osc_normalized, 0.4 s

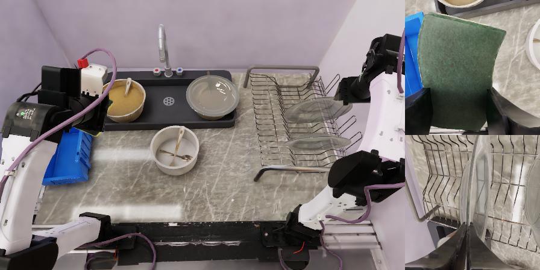R 353 -442 290, 35 -32 -88, -92 8 -40, 4. L 268 291 314, 70 5 -71, -15 -97 -21, 53. Camera -121 9 860, 51 -3 -86, -2 -100 2

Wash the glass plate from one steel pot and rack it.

[-0.004, 0.000, 0.005, 0.003, 0.005, 0.000, 1.00, 0.000, 0.000, 0.000, 0.000, 0.000, 0.000, 0.28]
